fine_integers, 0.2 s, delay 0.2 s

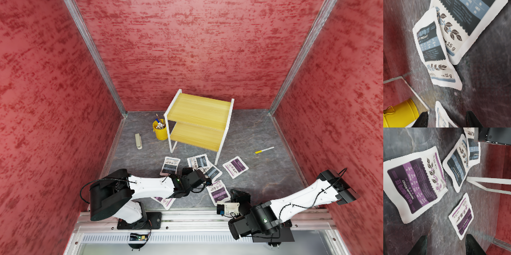R 84 -135 103, 72 24 -65, 67 1 75, 35. L 215 61 67, 70 -16 -69, -68 12 -72, 35. Camera -128 53 863, 64 0 -77, -1 -100 -1
8423,-13549,10336,16729,18930,10111,3547,21526,6112,6713,-16047,19394,-8447,3530

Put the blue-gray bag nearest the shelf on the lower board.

5698,-12909,6653,14420,20623,8778,3460,21933,5011,6384,-15549,19649,-8161,3500
